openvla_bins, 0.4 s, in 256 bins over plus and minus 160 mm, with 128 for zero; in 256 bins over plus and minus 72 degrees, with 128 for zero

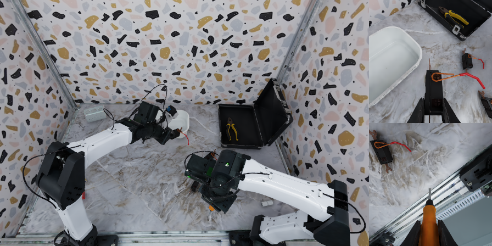R 97 266 666, -2 66 75, 76 50 -42, 20. L -58 45 870, 54 13 83, 69 48 -53, 23. Camera 855, 3 -66 -75

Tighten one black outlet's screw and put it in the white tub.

128 128 128 128 128 128 0 124 106 152 125 111 117 0
